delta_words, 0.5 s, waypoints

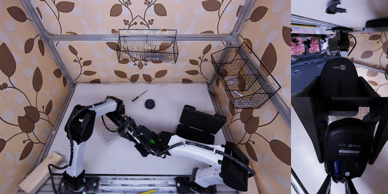R -42 762 309, -42 82 38, 63 -4 77, 20. L -70 753 346, 74 28 -61, 64 -3 77, 58. Camera 893, -1 77 63, 100 1 0

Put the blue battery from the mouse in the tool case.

R left 4 up 3 away 2 tipleft 1 close 13 L right 1 up 4 near 3 tipnear 1 ccw 1 close 41
